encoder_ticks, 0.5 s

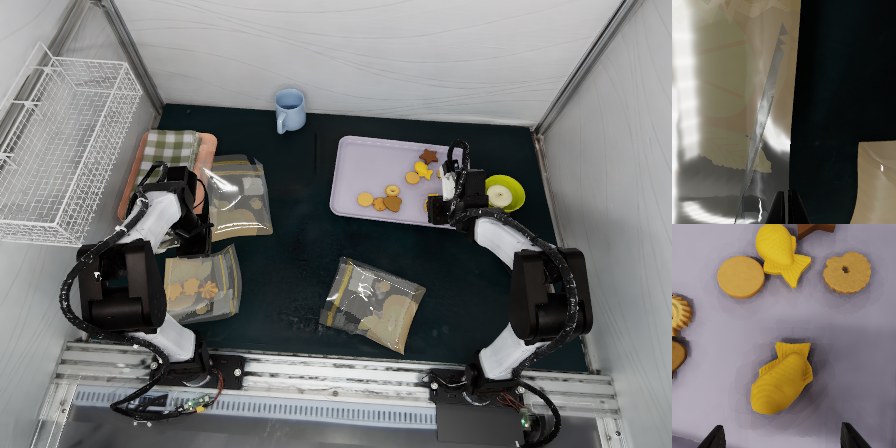R joints 8 99 55 -8 -2 -2, 426 -240 67, 62 12 -78, 18 -98 -1, 58. L joints 7 93 59 -57 2 -90, 265 333 57, -1 -5 -100, 99 14 -2, 2. Camera -117 14 961, 47 1 -88, 6 -100 2
2134,3170,2679,1960,2025,2029,58,2126,3106,2723,1396,2076,1019,2

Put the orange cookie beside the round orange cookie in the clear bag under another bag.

2134,3170,2679,1960,2025,2029,59,2129,3117,2695,1438,2051,1029,0
